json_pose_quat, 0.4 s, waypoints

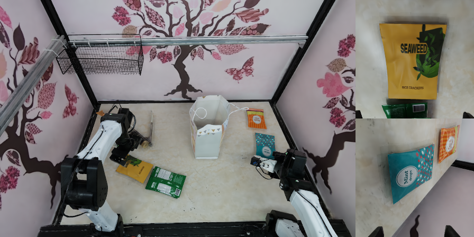R 266 -377 118, 75 -21 -62, 61 -15 78, 59. L 297 275 128, 0 0 -100, 91 -42 0, 93. Camera -129 63 884, 64 -1 -76, -2 -100 0
{"right": {"position": [0.266, -0.377, 0.118], "rotation": [0.348, 0.713, 0.551, 0.258], "gripper": 0.059}, "left": {"position": [0.297, 0.275, 0.128], "rotation": [0.000, 0.843, 0.538, -0.002], "gripper": 0.093}}

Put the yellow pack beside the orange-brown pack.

{"right": {"position": [0.264, -0.375, 0.114], "rotation": [0.331, 0.721, 0.554, 0.251], "gripper": 0.060}, "left": {"rotation": [-0.001, 0.843, 0.538, -0.002], "gripper": 0.094}}
